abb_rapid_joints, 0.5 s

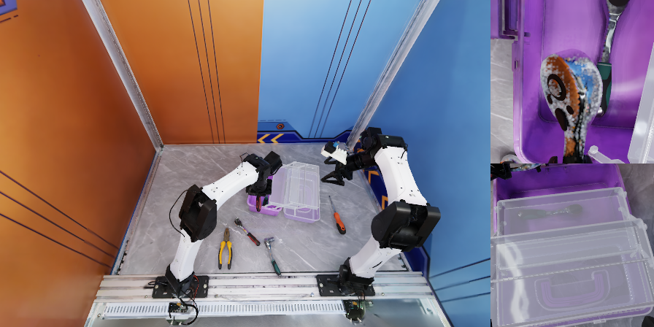R joints -10 99 102 -83 -42 -75, 350 -256 253, 25 63 -74, 93 -38 0, 93. L joints -45 120 111 -71 -5 -36, 330 5 124, 19 -4 -98, -13 -99 2, 15. Camera -142 63 873, 65 0 -76, -1 -100 -1
T_ROB_R: MoveAbsJ [-10.4,99.0,101.7,-83.2,-41.6,-74.6], vmax, fine, tool0;
T_ROB_R: g_MoveTo 93.3;
T_ROB_L: MoveAbsJ [-44.7,120.1,111.0,-70.7,-5.3,-36.0], vmax, fine, tool0;
T_ROB_L: g_MoveTo 15.1;

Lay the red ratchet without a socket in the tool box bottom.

T_ROB_R: g_MoveTo 93.0;
T_ROB_L: MoveAbsJ [-40.2,133.8,135.9,-78.1,-5.8,-25.7], vmax, fine, tool0;
T_ROB_L: g_MoveTo 0.0;
